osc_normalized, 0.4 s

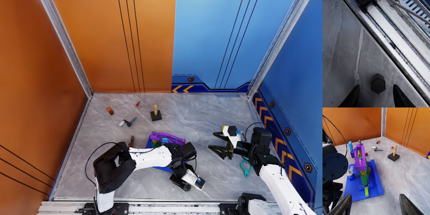R 248 -181 204, 46 86 -24, 88 -47 -1, 68. L 108 -66 45, -32 -41 -86, -78 62 0, 52. Camera -135 49 872, 66 1 -75, 1 -100 -1

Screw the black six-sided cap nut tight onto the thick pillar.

[0.000, 0.000, 0.000, 0.000, 0.000, 0.000, -0.48, -0.038, -0.013, -0.080, 0.026, 0.016, -0.013, -0.14]
